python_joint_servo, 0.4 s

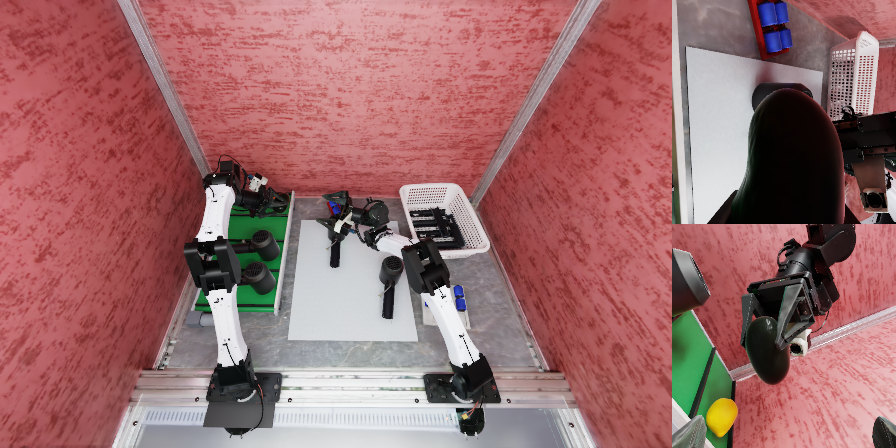R joints 26 152 112 68 -58 -48, 498 97 208, 4 97 24, 28 -24 93, 90. L joints 9 132 133 -74 52 -11, 506 245 211, 30 -75 -59, 4 -61 79, 44. Camera -119 57 893, 63 0 -78, 0 -100 1
right.servo_j([0.447, 2.648, 1.960, 1.183, -1.019, -0.833])
right.gripper.move(0.090)
left.servo_j([0.151, 2.300, 2.323, -1.284, 0.901, -0.195])
left.gripper.move(0.044)

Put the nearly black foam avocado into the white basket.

right.gripper.move(0.091)
left.servo_j([0.044, 2.144, 1.945, -0.942, 1.216, -0.714])
left.gripper.move(0.028)
